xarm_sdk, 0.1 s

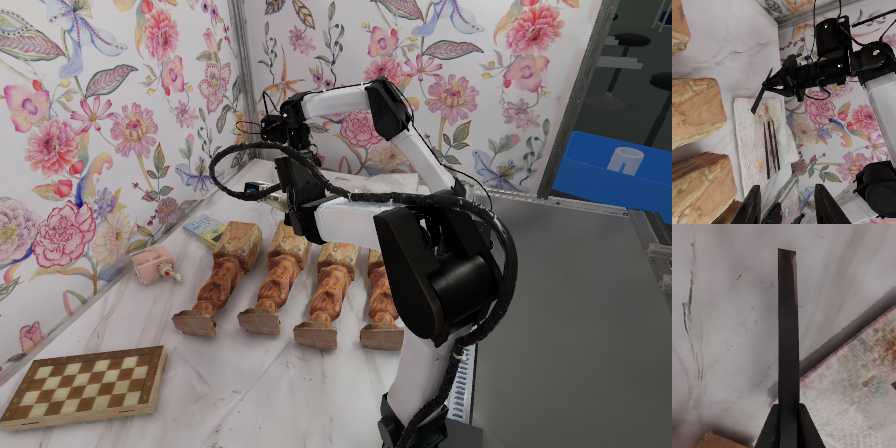R 439 -300 77, -4 1 -100, -74 -67 2, 13. L 314 -40 237, 39 -84 -37, -7 -43 90, 38. Camera 11 595 675, 28 -75 -59, -94 -34 -1
right.set_servo_cartesian([439.5, -299.6, 76.7, 178.6, 2.0, -47.6])
right.set_gripper_position(116)
left.set_servo_cartesian([313.9, -40.5, 237.2, 112.4, -13.1, 19.4])
left.set_gripper_position(342)

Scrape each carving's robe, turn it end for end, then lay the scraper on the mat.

right.set_servo_cartesian([424.4, -264.3, 132.1, 188.6, -3.7, -33.6])
right.set_gripper_position(0)
left.set_servo_cartesian([313.8, -40.4, 237.2, 112.4, -13.1, 19.4])
